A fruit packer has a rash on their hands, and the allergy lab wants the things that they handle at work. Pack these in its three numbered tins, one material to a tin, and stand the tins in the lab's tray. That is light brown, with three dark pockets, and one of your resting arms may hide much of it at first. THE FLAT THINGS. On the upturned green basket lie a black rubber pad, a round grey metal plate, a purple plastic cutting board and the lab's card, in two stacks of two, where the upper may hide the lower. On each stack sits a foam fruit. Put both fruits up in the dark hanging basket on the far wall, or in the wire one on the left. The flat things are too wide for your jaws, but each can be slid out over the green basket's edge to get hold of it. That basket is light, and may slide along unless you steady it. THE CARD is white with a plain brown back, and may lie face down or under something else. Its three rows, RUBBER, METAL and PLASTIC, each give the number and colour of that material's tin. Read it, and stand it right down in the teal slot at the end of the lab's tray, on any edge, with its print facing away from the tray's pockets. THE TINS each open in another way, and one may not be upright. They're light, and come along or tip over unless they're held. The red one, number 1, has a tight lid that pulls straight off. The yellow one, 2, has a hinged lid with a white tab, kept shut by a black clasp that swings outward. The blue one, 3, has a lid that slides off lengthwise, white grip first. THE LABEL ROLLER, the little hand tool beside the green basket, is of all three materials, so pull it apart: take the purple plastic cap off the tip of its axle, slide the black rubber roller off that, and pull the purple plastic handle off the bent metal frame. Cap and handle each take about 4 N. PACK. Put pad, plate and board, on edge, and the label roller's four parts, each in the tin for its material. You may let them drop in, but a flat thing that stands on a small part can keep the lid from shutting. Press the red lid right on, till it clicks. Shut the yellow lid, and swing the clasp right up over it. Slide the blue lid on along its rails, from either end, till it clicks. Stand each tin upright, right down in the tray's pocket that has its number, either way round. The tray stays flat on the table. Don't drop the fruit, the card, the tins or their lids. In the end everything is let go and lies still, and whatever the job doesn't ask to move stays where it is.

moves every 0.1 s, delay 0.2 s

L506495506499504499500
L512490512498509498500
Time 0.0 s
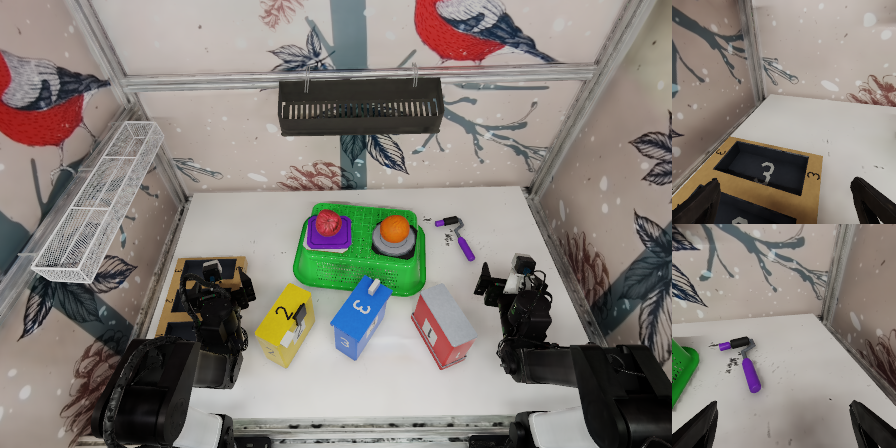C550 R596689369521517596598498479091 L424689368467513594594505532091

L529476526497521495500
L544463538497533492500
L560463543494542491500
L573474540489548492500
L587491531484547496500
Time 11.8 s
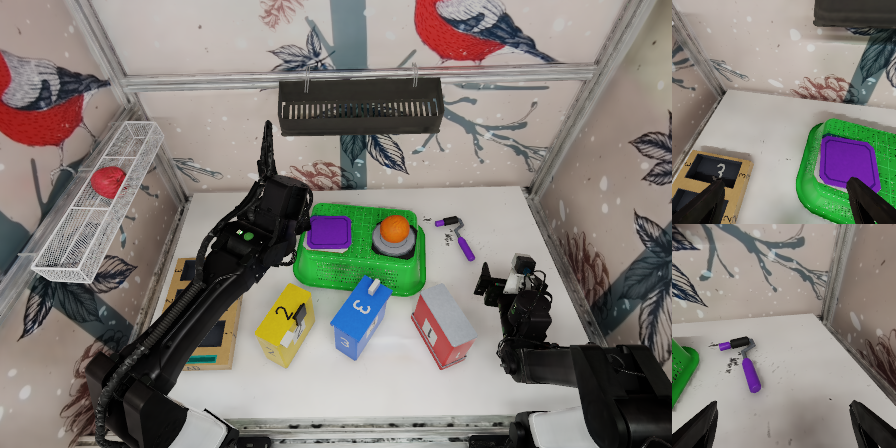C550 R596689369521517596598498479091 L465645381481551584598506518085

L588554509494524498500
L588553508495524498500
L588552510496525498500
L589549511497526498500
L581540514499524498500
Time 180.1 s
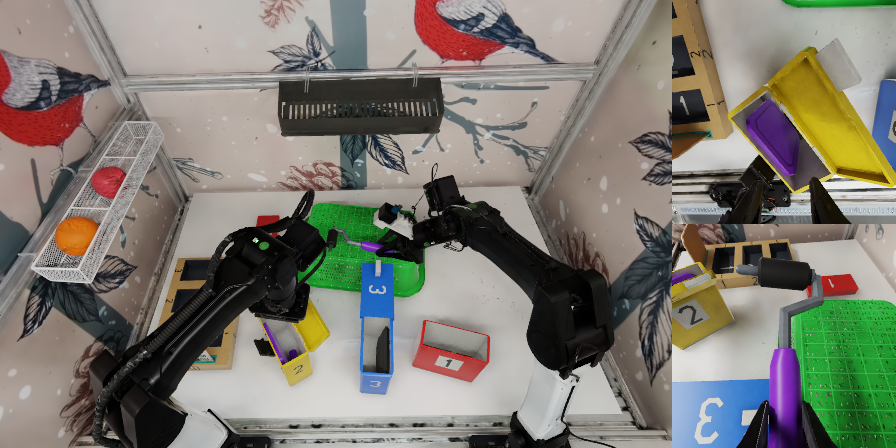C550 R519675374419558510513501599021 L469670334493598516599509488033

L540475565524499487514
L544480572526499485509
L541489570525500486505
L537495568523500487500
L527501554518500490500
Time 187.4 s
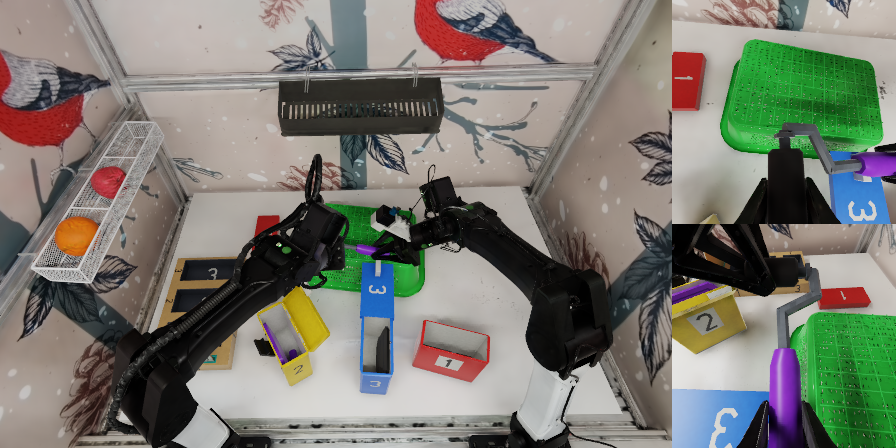C550 R517673372416554507508500600021 L490667370515573566599485494023

R498504491495499499490 L495500493498500503490
R498504489495498499490 L496502495496502504490
R497503489495498500490 L497504497494505505490
R497503491496498500490 L499505501492508505490
R497501493498498501490 L500505504490510505490
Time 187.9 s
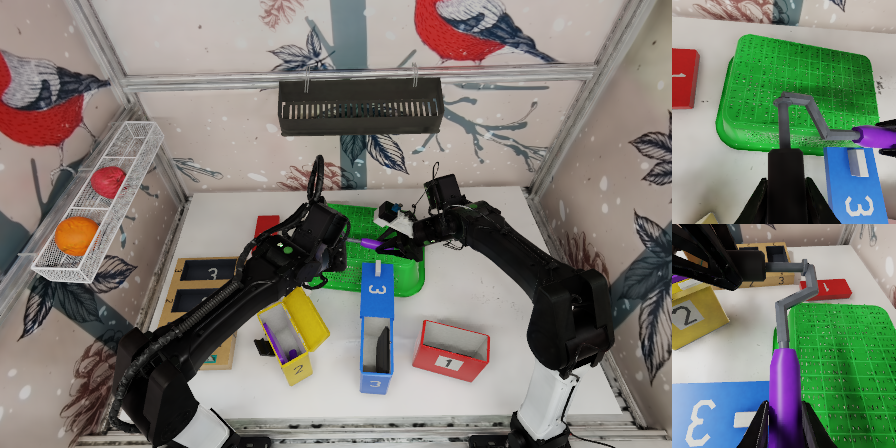C550 R519674375419557512513498599021 L491668369516575564599485492023

R496500494498498501490 L502504505491510503490
R495499494499497502490 L504503504493510502490
R495498495499497502490 L504501500499507500490
R496497496500497503490 L503498498504504499490
R496497497500498503490 L502497497506497498490
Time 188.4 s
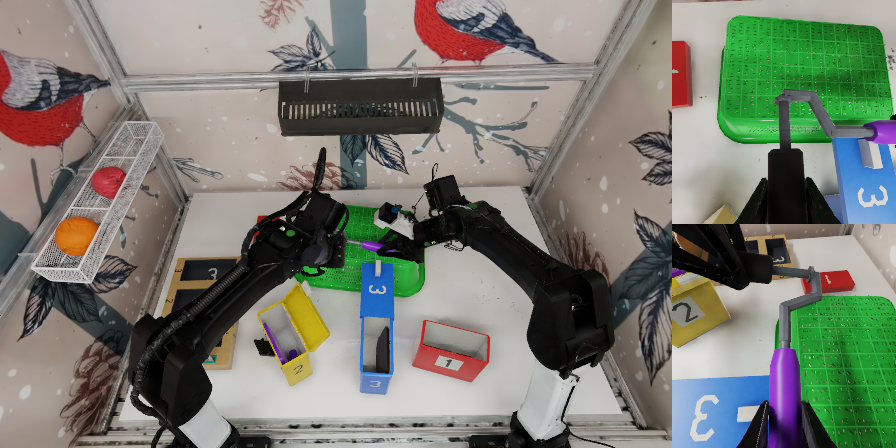C550 R520675375420559512514500599021 L491671370517582554598491484023

R496496498501498503490 L500495496507492497490
R496496498501498503490 L497495496502489498490
R497497499501498503490 L496496496498487498490
R497497499501498502490 L496497495493491499490
R498498499 L496500494489495501490
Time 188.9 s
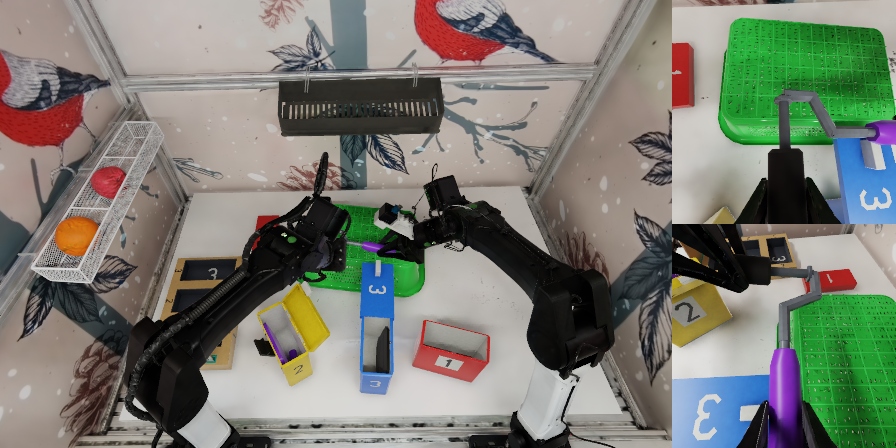C550 R520675374420559511514501599021 L491671369515581557599491488023

L498504493489502501490
L501506490491507500490
L502506489496510499490
L503505488500511499490
L501504478501507499490
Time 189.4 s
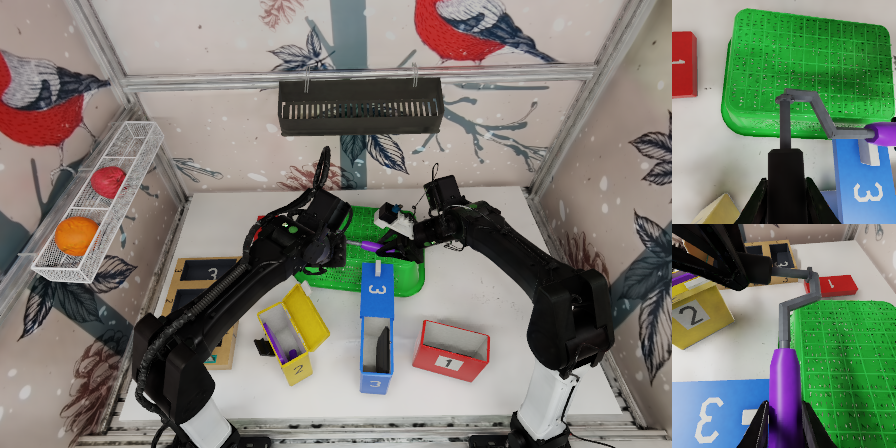C550 R519674374419557510513501599021 L490669369513584552599491489023

L499502469500502499490
R500499503 L497501465500499499490
R501500504 L498501462498498499490
R504501508502503499490 L501504468497500499490
R506502511503504497490 L502506474494502500490
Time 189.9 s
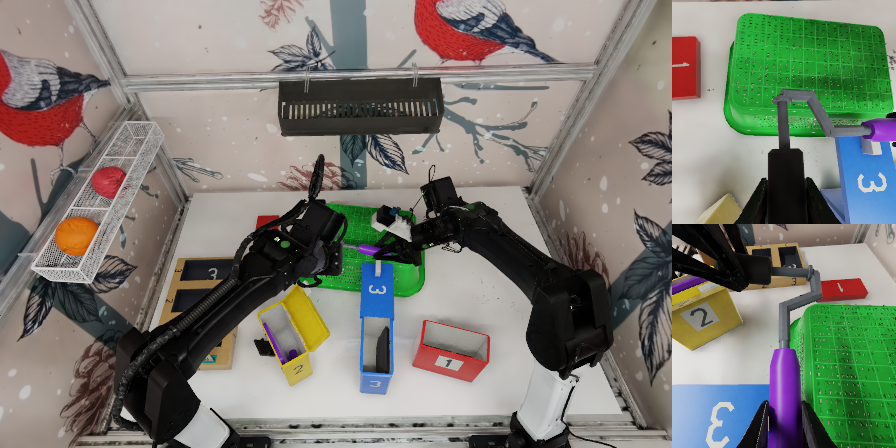C550 R517674371417556505508503600021 L489668364514580559599490490023

R507504512503505496490 L503508477493504500490
R507503512503505497490 L502509477492504501490
R507503511503505497490 L502509477492505501490
R506503510502504497490 L502509477492505501490
R506503509502504497490 L502509477492506501490
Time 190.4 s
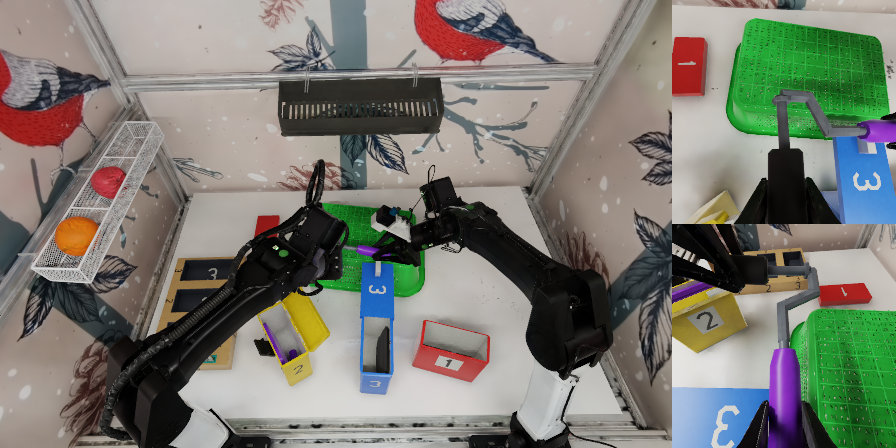C550 R516673371416555505507503600021 L489668363513578561599489493023

R506503509502504497490 L501509478492506502490
R506503509502504497490 L501509478492506502490
R506503509502504497490 L501509478492506502490
R506503509502504497490 L501509478492506502490
R506503509502504497490 L501509478492506502490
R506503509502504497490 L501508478492506502490
R506503509502504497490 L501508478492506502490
R506503509502504497490 L501508478492506502490
R506503509502504497490 L501509478492506502490
R506503509502504497490 L501509478492506502490
R506503509502504497490 L500500500500500500490
R506503509502504497490
R506503509502504497490
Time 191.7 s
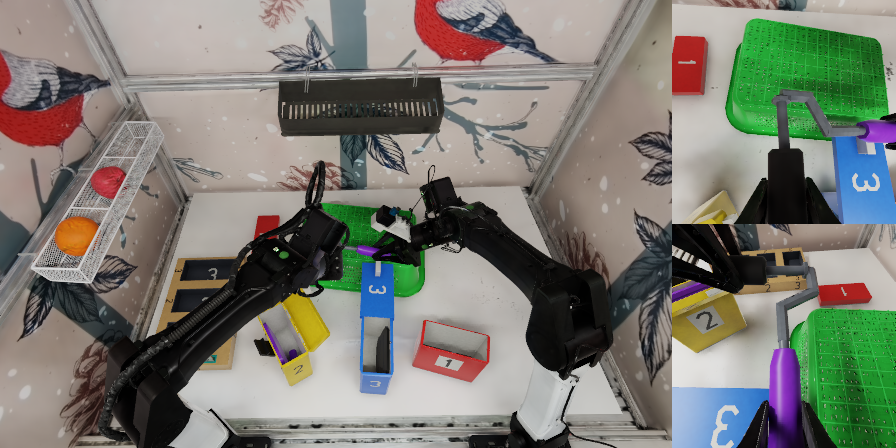C550 R516674371417555505507503600021 L489668363513578561599488494023

R506503508501504497490 L500501498
R506504506500504497490 L500502497
R506504506500504497490 L500502496
R506504506500503497490 L502504501497504501490
R506504505500503497490 L504506507495506501490
R506504505500503497490 L507508512493509501490
R505503504500503498490 L508507516493511501490
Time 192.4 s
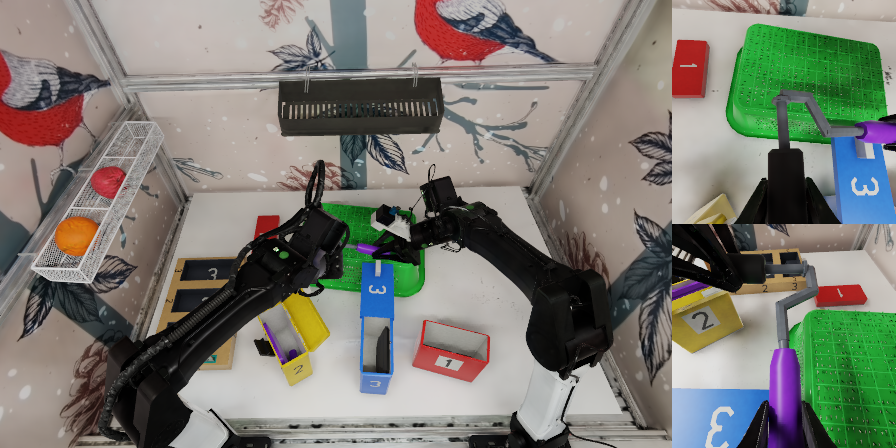C550 R517674372417555507509501600021 L489668364513577562599488493023

L508506517493512501490
R498500496 L508506516493513501490
R496499493498497502490 L507504512496510501490
R494498491497496503490 L506502508500508500490
R493497490497496503490 L504499504504504499490
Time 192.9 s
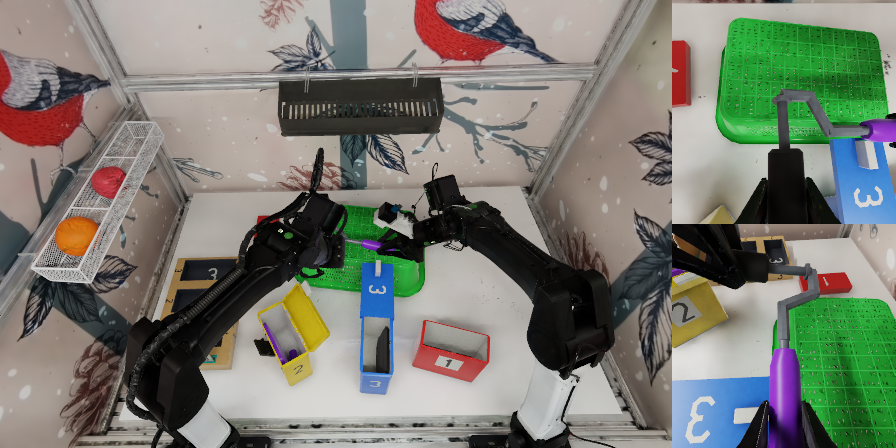C550 R520675376421559514515498599021 L491671371518582554598488485023

R493497490498496503490 L504498502507501498490
R493497491498496503490 L502497500508496498490
R493496492498496504490 L500495500507492498490
R493496493499496503490 L499495500502489499490
R494497494500497503490 L498497501498488499490
